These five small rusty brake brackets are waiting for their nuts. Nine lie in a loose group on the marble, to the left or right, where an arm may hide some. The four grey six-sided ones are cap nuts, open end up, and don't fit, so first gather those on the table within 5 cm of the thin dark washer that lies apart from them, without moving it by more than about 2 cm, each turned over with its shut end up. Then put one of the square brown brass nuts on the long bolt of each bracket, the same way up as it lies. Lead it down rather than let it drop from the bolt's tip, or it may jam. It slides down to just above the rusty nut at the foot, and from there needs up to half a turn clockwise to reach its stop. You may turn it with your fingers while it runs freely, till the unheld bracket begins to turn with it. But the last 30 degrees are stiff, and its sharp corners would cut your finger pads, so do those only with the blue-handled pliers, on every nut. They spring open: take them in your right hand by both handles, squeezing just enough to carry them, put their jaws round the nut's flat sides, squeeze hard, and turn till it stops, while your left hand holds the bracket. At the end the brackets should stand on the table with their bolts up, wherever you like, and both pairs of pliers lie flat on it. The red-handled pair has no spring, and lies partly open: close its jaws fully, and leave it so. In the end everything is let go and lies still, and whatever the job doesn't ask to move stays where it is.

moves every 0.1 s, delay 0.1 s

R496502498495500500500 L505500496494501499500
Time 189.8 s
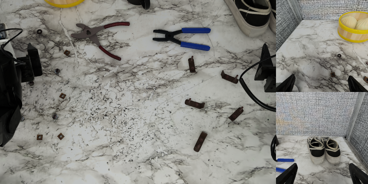C570 R585676344503507600600497498091 L425690351475545586597514521091

R493503496490500500500 L510499493488501497500
R484505492478500500500 L522496485473503493500
R477507489467501501500 L533489479462504490500
R472519484454502501500 L542493467450506487500
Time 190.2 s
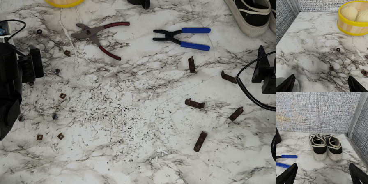C570 R580671344500517599600496501091 L429687351479560577598514516091

R473537477442504500500 L543507452439506486500
R476553469432505498500 L541523439432506487500
R477555461429505497500 L540528430428506488500
R477549456429505497500 L532521432440504490500
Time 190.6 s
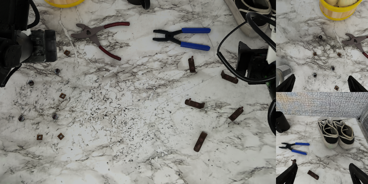C570 R568674343497562579600499504091 L443685347494592538600506502091

R477542450431505497500 L525510440453502492500
R478536447436505498500 L513504451469500495500
R477528446440504498500 L507499466481500498500
R483519451453503499500 L503498477489499499500
